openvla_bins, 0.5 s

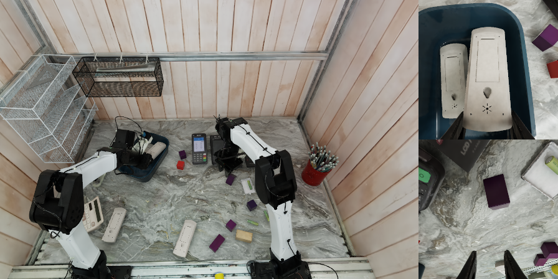R 63 135 934, -14 74 66, 67 56 -48, 32. L -277 86 994, 23 12 96, 91 33 -26, 48. Camera 891, -1 -64 -77

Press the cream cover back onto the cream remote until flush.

128 128 128 128 128 128 88 128 134 135 128 128 128 114
